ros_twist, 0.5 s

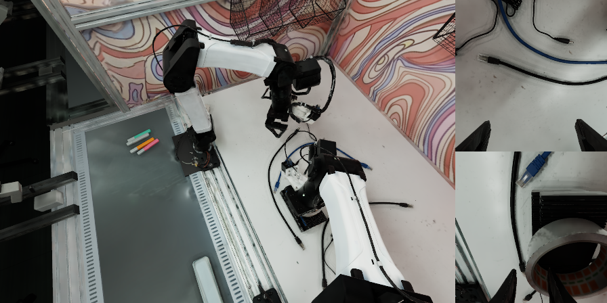R 184 -42 88, -3 -4 -100, 100 -2 -3, 35. L 268 219 119, 16 -17 -97, -71 -70 0, 90. Camera -62 -102 710, 18 44 -88, 92 -38 0

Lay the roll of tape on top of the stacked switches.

right_twist: {linear: {x: 0.079, y: -0.196, z: 0.025}, angular: {x: 0.34, y: -0.12, z: -0.87}}
right_gripper: {position: 0.035}
left_twist: {linear: {x: 0.000, y: 0.000, z: 0.000}, angular: {x: 0.00, y: 0.00, z: 0.00}}
left_gripper: {position: 0.090}
